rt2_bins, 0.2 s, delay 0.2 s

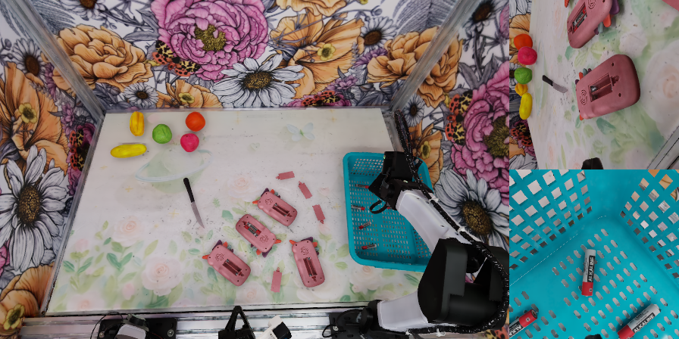R 362 -428 76, 36 -43 -83, -72 -69 4, 0. L 43 39 100, 87 6 -50, -46 -27 -84, 0. Camera 31 6 843, 48 -2 -88, -3 -100 1

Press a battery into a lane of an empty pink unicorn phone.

0 128 128 124 127 126 125 255 128 128 128 128 128 128 255
